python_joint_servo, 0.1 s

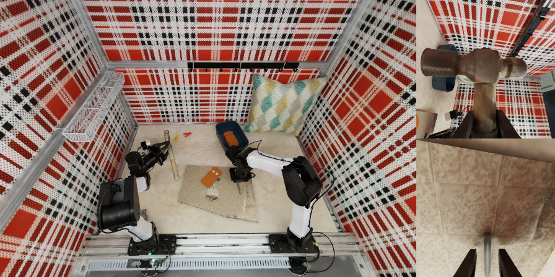R joints 36 111 75 -53 2 31, 292 -99 36, 3 0 -100, 9 -100 1, 23. L joints 14 90 30 61 54 -95, 393 257 221, 76 -65 2, 4 7 100, 21. Camera -123 75 884, 64 -1 -76, -1 -100 1
right.servo_j([0.630, 1.941, 1.315, -0.919, 0.029, 0.534])
right.gripper.move(0.023)
left.servo_j([0.237, 1.577, 0.532, 1.069, 0.934, -1.660])
left.gripper.move(0.021)

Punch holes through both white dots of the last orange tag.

right.servo_j([0.631, 1.972, 1.310, -0.919, 0.006, 0.535])
right.gripper.move(0.022)
left.gripper.move(0.000)
